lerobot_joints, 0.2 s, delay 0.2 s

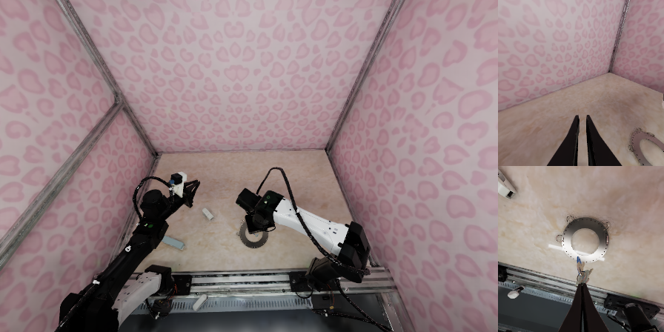R joints 53 86 74 -70 1 39, 178 -73 148, 9 12 -99, 24 -97 -9, 1. L joints -10 55 31 17 25 2, 327 174 260, 81 -57 -12, -57 -82 2, 11. Camera -101 -45 888, 63 0 -77, -2 -100 -1
{"right_j1.pos": 53.1, "right_j2.pos": 85.9, "right_j3.pos": 74.5, "right_j4.pos": -69.8, "right_j5.pos": 0.6, "right_j6.pos": 39.0, "right_grip.pos": 1, "left_j1.pos": -9.6, "left_j2.pos": 55.4, "left_j3.pos": 31.4, "left_j4.pos": 17.2, "left_j5.pos": 25.5, "left_j6.pos": 2.2, "left_grip.pos": 12}

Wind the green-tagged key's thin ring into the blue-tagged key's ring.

{"right_j1.pos": 54.2, "right_j2.pos": 91.4, "right_j3.pos": 76.1, "right_j4.pos": -75.7, "right_j5.pos": 0.6, "right_j6.pos": 28.5, "right_grip.pos": 0, "left_j1.pos": -9.5, "left_j2.pos": 55.2, "left_j3.pos": 31.4, "left_j4.pos": 17.2, "left_j5.pos": 25.4, "left_j6.pos": 2.2, "left_grip.pos": 12}
